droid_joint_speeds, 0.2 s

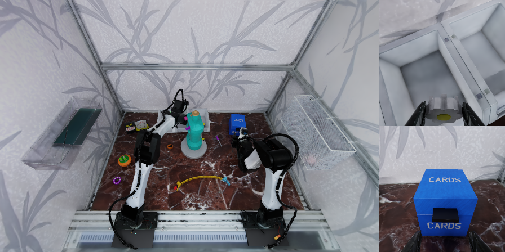R joints 10 121 36 77 17 2, 469 -272 81, 98 -11 -15, -11 -99 0, 52. L joints -20 138 118 -28 2 2, 587 84 100, 61 -26 -75, -40 -92 0, 37. Camera -120 57 887, 63 -1 -77, 0 -100 1

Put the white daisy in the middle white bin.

[0.00, 0.00, 0.00, 0.00, 0.00, 0.00, 0.42, 0.00, 0.16, 0.01, 0.14, 0.00, 0.00, 0.72]
